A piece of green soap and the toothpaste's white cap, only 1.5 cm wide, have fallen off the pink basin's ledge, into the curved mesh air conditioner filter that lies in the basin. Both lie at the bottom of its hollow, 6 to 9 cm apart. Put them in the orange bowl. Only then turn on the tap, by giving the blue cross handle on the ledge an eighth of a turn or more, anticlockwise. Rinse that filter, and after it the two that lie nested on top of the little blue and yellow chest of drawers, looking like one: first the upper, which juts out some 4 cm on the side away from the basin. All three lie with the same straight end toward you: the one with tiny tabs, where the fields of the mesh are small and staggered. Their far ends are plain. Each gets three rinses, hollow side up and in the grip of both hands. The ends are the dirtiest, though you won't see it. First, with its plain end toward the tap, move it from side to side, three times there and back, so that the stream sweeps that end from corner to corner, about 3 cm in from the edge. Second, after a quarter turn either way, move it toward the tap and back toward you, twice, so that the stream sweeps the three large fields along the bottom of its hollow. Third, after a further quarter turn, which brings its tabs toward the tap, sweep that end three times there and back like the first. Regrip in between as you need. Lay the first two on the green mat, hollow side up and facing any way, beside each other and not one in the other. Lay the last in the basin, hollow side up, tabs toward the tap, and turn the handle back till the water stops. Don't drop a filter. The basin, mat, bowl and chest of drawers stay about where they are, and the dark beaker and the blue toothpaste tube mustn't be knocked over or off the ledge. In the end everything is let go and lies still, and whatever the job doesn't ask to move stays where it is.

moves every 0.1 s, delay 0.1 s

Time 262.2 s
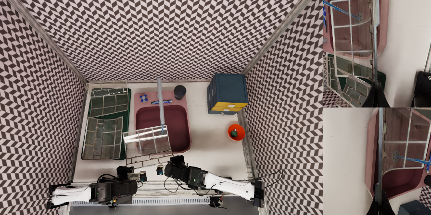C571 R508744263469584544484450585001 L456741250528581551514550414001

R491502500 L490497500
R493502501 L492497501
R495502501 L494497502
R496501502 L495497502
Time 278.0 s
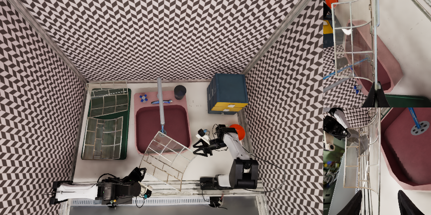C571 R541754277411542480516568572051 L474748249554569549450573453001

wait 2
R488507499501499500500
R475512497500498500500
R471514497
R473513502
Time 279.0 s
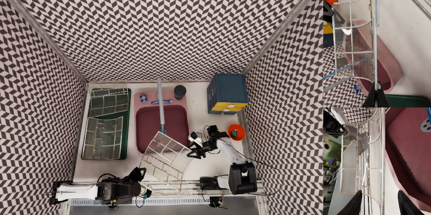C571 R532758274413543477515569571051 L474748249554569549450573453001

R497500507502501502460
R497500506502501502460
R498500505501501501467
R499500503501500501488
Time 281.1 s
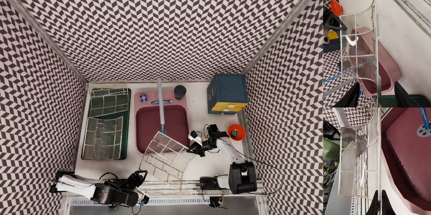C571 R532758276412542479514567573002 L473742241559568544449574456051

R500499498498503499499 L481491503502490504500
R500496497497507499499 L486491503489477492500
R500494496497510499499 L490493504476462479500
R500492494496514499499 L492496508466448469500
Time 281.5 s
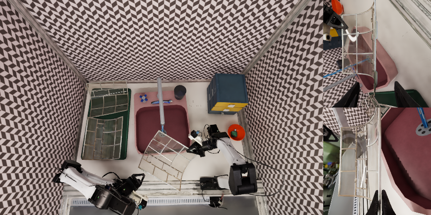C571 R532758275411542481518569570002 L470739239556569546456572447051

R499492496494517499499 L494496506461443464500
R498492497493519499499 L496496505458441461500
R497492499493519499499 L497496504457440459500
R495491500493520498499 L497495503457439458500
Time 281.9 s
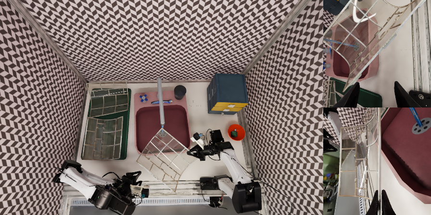C571 R532754272410543492529573563002 L468739239554569548514549414051

R495492502492520498499 L497495504456439458500
R496493503492521497499 L497495504456439458500
R496494506492523496499 L498495504457439459500
R495494507493524496499 L499492506468452467500
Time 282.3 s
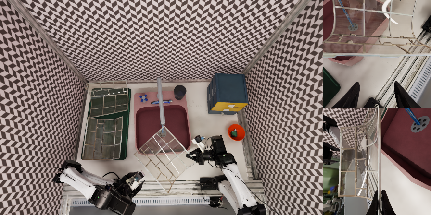C571 R530750268410543502538578550002 L468740239553570548571494430051

R495493509494525496499 L499489509480465477500
R495492512494526496499 L500484513488473482500
R495491515495527496499 L500481517492475484500
R494490516495528497499 L500480520494476485500
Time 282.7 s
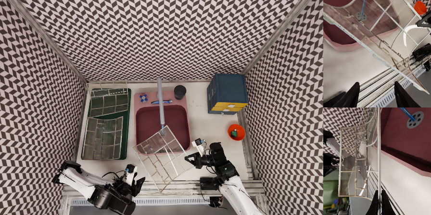C571 R528748265413547511548580536002 L469738240553569550585460465051

R494488518497529497499 L499479520495477486500
R493484521498530498499 L496479520495477486500
R493478524500531499499 L493479520495478486500
R494474527502530501499 L493483520496480488500
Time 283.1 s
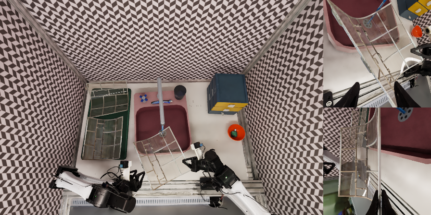C571 R525748261419555519558579519002 L469732245550566556583445490051

R495473527504528503499 L493486519497483490500
R498477527504525503499 L495488516498487492500
R499479525506520504499 L497490511499492494500
R500479524507517505499 L500494508500496496500
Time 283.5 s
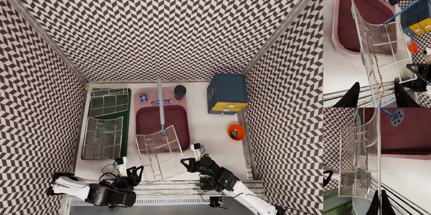C571 R523746262425560528564577506002 L467729251546563562577436508051

R499479522508514505499 L502498506
R498478519508512505499 L503501506
R496477518508511506499 L503505506500501502500
R497477518508509506499 L503506504500502503500
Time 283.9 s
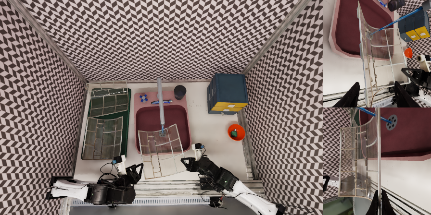C571 R524746263428562533565576501002 L468728253546561564573432512051

R497478518509509506499 L502505501501503503500
R497477518509508507499 L502504499501503503500
R497478518509508507499 L500504499501503503500
R497478517509507507499 L499504500501502504500
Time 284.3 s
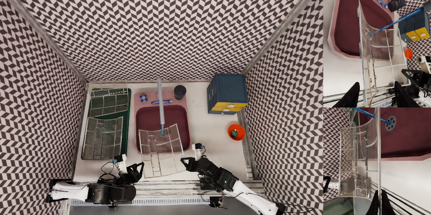C571 R524746263429562534566575499002 L469728254546561564572432512051

R497478516509506507499 L499504500501502504500
R496480513508505506499 L499503499500502503500
R496485510506503505499 L499503500500501503500
R497491506504502503499 L499502500
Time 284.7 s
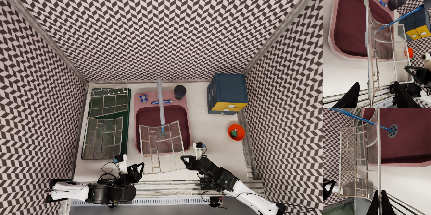C571 R523743266430558540564577500002 L469729254547561564574433511051

R498495502 L499502500
L499502500
L499502500
R500501498
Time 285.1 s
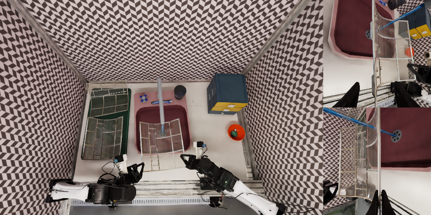C571 R523741268429555543562579501002 L469729254546562563574434510051

R500501498
R500501498
R500501498
hold
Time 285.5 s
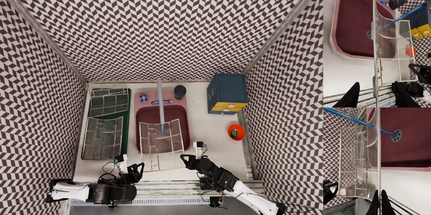C571 R523741268429555543562579501002 L468730254545563563575435510051

hold
hold
L505508510501499500500
L511518519502499500500
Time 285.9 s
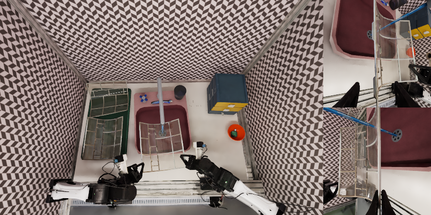C571 R523741268429555543562579501002 L468730254545563564575435511051

L515520521
L520512516502505497500
L521498507502507494500
L517494503502507494500
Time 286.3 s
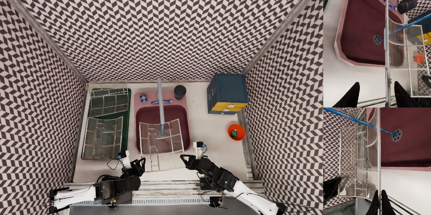C571 R523741268429555543562579501002 L469738260538564566577438515051

L513492499501505495500
L509494500501504496500
L507495500501503497460
L506496500501503497460
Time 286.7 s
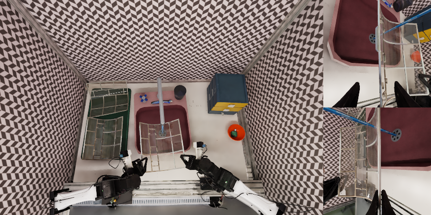C571 R523741268429556543562578501002 L472737261542563565576436512042

L504497500501502498468
L502498500500501498488
hold
hold
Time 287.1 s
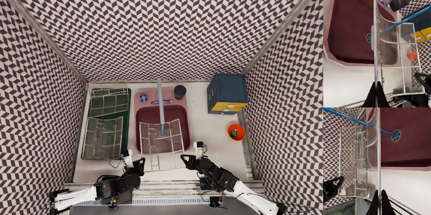C571 R523741268429556543562578501002 L473736261544561565574434511001

hold
hold
R498501515 L498500513
R496500529 L496500528
R494498540 L495500540
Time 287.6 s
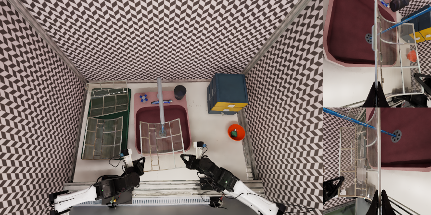C571 R523741269429556543562579501002 L473736263545561565574433512000

R495498531 L497500531501503502500
R497499531500499501499 L499499533501503502500
R498499533 L499498536502504502500
R496498542 L498497543502504502500
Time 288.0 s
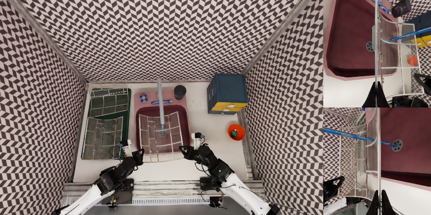C571 R521741281429556542562578500002 L471737274545562564574434513000

R496497532 L498495533502504502500
R496495533 L498492534504504502500
R495494536 L497492536504504502500
R493493544502499502499 L496492543504503503500
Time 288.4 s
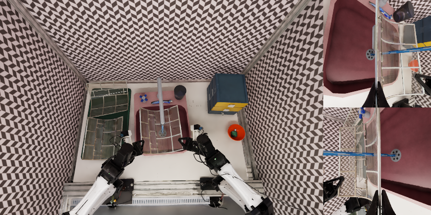C571 R520742292430558542563577497002 L470738286545564563574434514000

R495494534502499502499 L498492534504503503500
R495493535503499502499 L498492535504503503500
R495493537503499502499 L497493538504503502500
R493494546503499502499 L496493546504503503500
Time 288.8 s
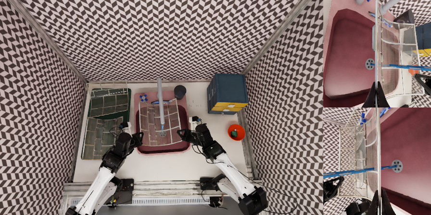C571 R519742303430558542563577497002 L469738297545564563574434515001

R495495536502499502499 L498494536504503502500
R499495506502500502499 L502494506504503502500
R503494478502500502499 L505493479504503502500
R506495461 L505494462503502503500
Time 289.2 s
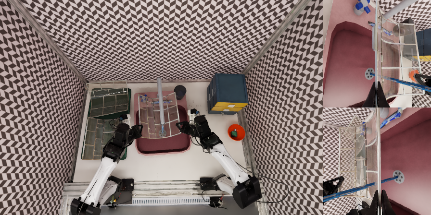C571 R518742312430558542563577498002 L468737306545563563574434514001

R506499466 L504498466501502503500
R505504465 L504503465
R505509462496500501499 L504509463497500502500
R507511454496500500499 L505512454496500502500
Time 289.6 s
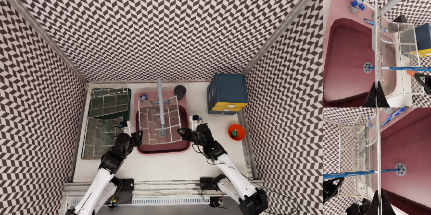C571 R519738302429555545562578502002 L469734296545560566574434509000

R505508463496500501499 L503508464497500502500
R505507464496500501499 L503507465497500502500
R505509462496500500499 L504509462496500502500
R506511454495501500499 L504511455495500502500
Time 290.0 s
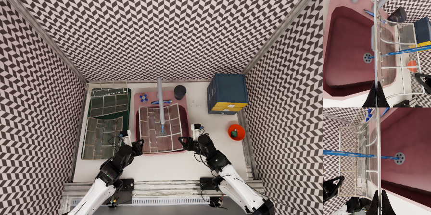C571 R521738290429555545562578502002 L471734284545559566574434509000

R504509464496501500499 L503509465496500502500
R504510465496501500499 L503510465495499502500
R505511463496500500499 L503509462496499502500
R506511456496501500499 L504509455496499501500
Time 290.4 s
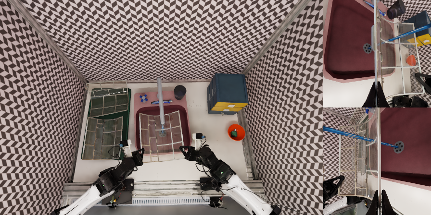C571 R522738277429555545562578502002 L472734271546559566574434508000

R504509467496501500499 L502507466497499501500
R500509498496501500499 L498507496497498501500
R495506526 L494506524497497501500
R492505541 L493504539497499502500
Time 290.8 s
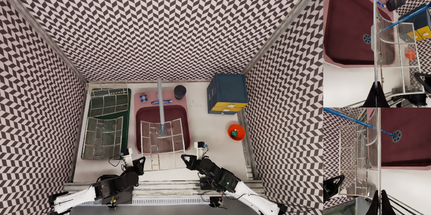C571 R523739269429556543562578501002 L473735263547560565574433509000

R494502533 L497503531
R496499533 L499499532501502501500
R497498536 L499497536503502501500
R495497545 L498496543503503501500
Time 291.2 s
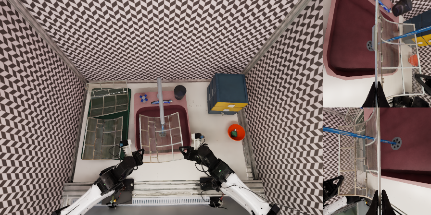C571 R521741280429558541562578498002 L471737274545563563574434513001

R496496535503500501499 L499495534503503501500
R496494535503500502499 L499492535503503501500
R496492539504500502499 L498491538504503501500
R493491548504499502499 L496491545504502502500
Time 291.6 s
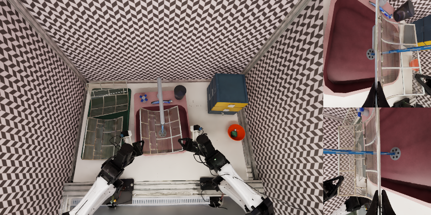C571 R520743291430559541563577496002 L470738286545564563574434514001

R495493538504500502499 L498491535504502501500
R495493537504500502499 L499493535503502502500
R495492539504500502499 L498492538503502502500
R494491548504500502499 L497492546503502502500
